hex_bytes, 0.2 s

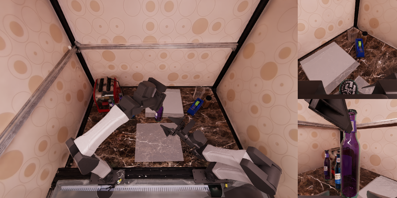R 104 680 384, -71 -18 68, 69 0 72, 73. L 56 552 425, 60 51 62, 71 0 -70, 27. Camera 876, 0 77 64, 100 0 0

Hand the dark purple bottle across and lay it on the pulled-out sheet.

80F8038E580B80A807000800800800800800800C69
